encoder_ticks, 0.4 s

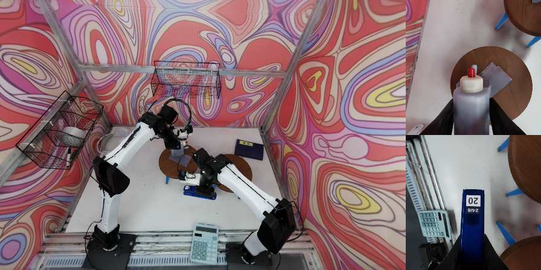R joints 44 89 80 -70 -12 -38, 201 -67 181, -1 28 -96, 99 -14 -6, 27. L joints -27 120 130 -76 10 41, 419 67 234, 27 -31 -91, -91 -38 -14, 50. Camera -117 -80 915, 67 2 -74, 7 -100 4
2549,3061,2959,1246,1907,1621,27,1743,3419,3523,1185,2158,2513,50

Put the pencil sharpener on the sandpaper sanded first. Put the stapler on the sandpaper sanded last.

2454,3028,3002,1226,1931,1684,0,1706,3348,3401,1293,2149,2544,10
